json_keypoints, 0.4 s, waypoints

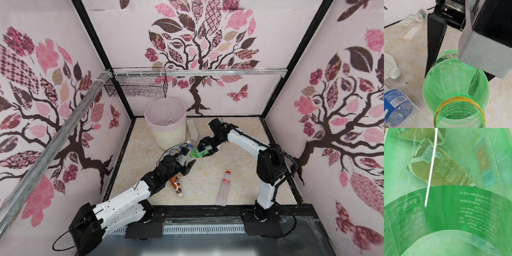R 308 -1 157, -11 65 -75, 81 49 31, 57. L 239 67 205, 67 -65 -36, -69 -72 0, 53. Camera -125 54 897, 64 0 -77, -1 -100 -1
{"right": {"points": [321.2, -79.3, 246.8, 276.3, -20.0, 145.0, 339.2, 18.2, 169.0]}, "left": {"points": [158.5, 144.6, 248.4, 213.8, 41.0, 204.5, 264.3, 93.3, 204.8]}}

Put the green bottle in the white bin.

{"right": {"points": [321.1, -79.3, 246.7, 280.4, -17.5, 146.4, 335.0, 15.7, 167.2]}, "left": {"points": [159.9, 141.4, 264.2, 217.1, 35.7, 228.3, 267.7, 88.3, 228.4]}}
